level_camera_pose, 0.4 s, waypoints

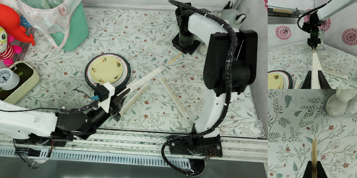R 230 643 498, 22 95 22, 74 -2 -68, 8. L -34 508 234, 70 -2 71, 71 -2 -70, 13. Camera 717, -1 90 43, 100 1 0
R558661374522595522574498432008 L492627308570498571571498430013

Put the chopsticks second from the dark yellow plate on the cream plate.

R529660373499596527599505486000 L476609319563504578578504437000
